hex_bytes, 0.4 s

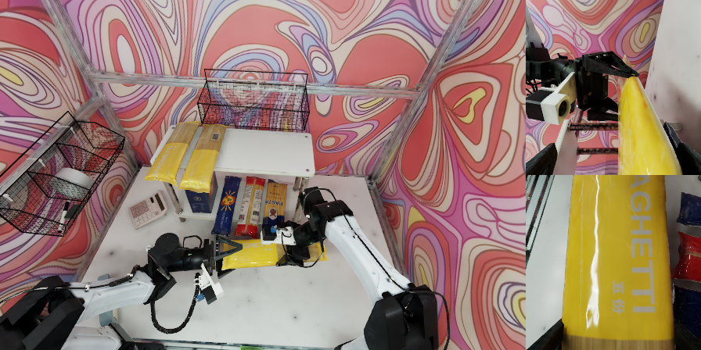R 58 675 316, -62 79 -4, -10 -3 99, 77. L -57 652 291, 99 2 11, -2 100 -2, 94. Camera 861, 2 74 68, 100 -2 0

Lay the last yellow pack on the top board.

7FB8048067FC7FE7F29C57FE7EC80580A7F27FFA6C
